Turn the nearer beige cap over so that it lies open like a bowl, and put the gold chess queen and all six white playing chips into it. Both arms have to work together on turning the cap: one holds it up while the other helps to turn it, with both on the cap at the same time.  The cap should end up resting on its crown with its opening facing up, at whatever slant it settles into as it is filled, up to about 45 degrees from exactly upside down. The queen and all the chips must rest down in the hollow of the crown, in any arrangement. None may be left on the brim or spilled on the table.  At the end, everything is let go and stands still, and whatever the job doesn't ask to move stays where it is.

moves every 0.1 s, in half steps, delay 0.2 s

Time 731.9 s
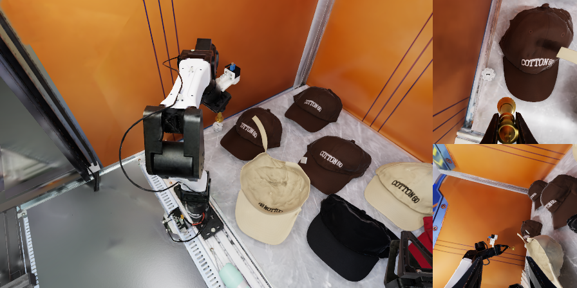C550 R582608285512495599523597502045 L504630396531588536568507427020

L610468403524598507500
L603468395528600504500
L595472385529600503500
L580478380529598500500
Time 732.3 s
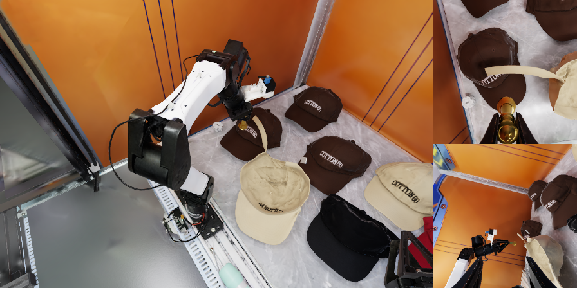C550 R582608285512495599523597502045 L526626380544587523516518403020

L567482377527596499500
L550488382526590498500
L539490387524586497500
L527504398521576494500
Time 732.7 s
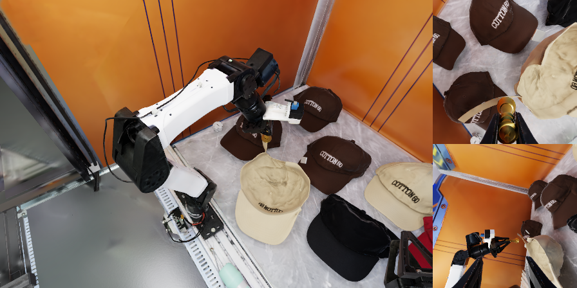C550 R582608285512495599523597502045 L539624361553584509466530411020

L521516406519568493500
L516532425514556493500
L516538439514546490500
L517542463511530491500
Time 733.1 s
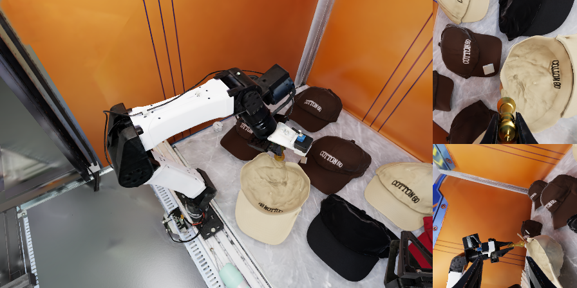C550 R582608285512495599523597502045 L543628345554584494436536432020

L514544478509520489500
L514538493508510488500
L512536496505506489500
L512522496505504489500
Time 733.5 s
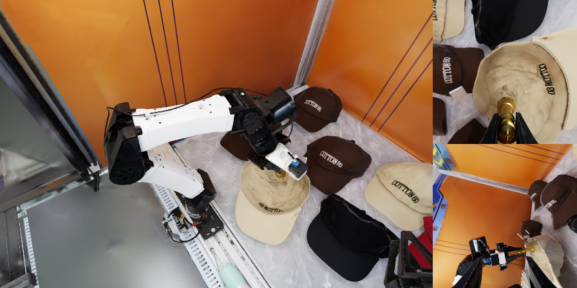C550 R582608285512495599523597502045 L543639340552585490428537441020

L511510498505504489500
L511496498505504489500
L510490499504502491500
L508486498503502492500
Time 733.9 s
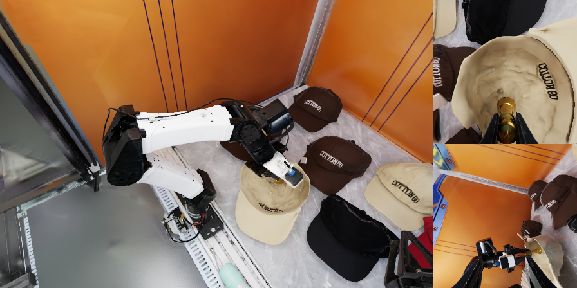C550 R582608285512495599523597502045 L543644340554584490429539442020

L505488496503502495500
L502490497
L502490497
L501490498
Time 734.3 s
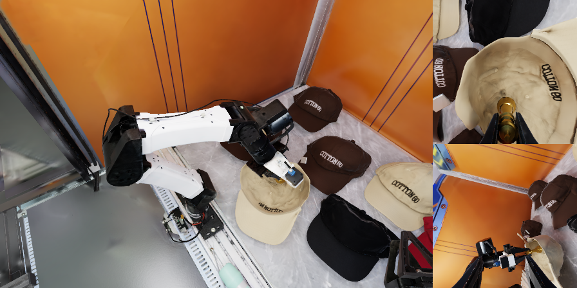C550 R582608285512495599523597502045 L544644340555583490429540442020

L501490498
L501490498
L501490498
L501490498
L503490499
L503492499
L502494501
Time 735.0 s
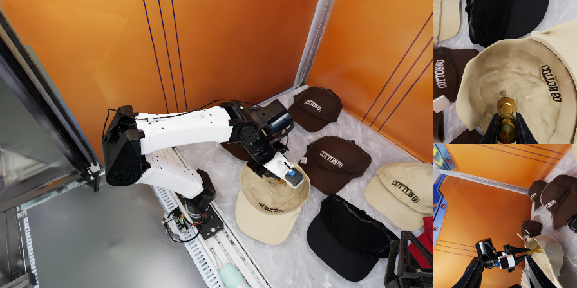C550 R582608285512495599523597502045 L544643340555583490429541443020

L502496501
L502496504
L502496504
L502496504
L502496504
L502496504
L502496504
L501496503
L502496501
L502496501
L502494501
L501500503
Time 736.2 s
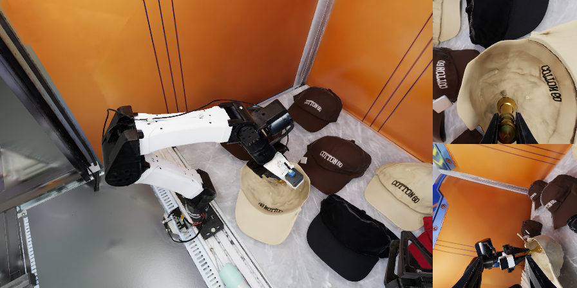C550 R582608285512495599523597502045 L544643340555583491429541443020

L497506505
L493524510
L488540514499500497500
L488560514498500499500
L495564511
L507554507
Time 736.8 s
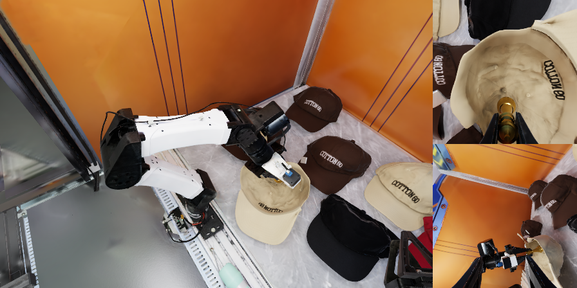C550 R582608285512495599523597502045 L542648342555583493430541442020

L516548505498504496500
L518538502498504496500
L518532502499504494500
L513520499499504494500
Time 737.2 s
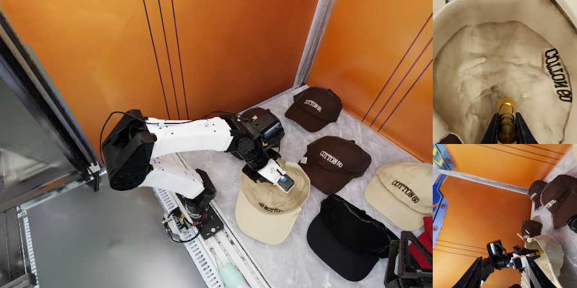C550 R582608285512495599523597502045 L542656344555583493430541442020

L509514497
L505508496497504498515
L500510493496504499515
L498510492496504502511
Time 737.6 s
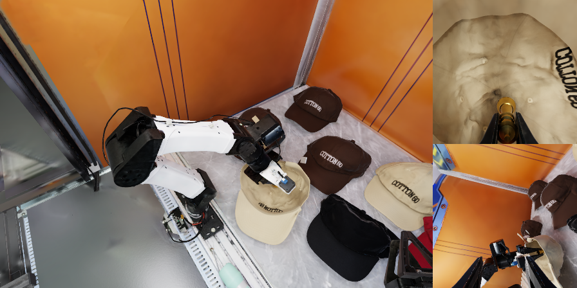C550 R582608285512495599523597502045 L545658345557582494431544442023

L496510492
L494512491495504504500
L496512492496502502500
L496512492496502502512
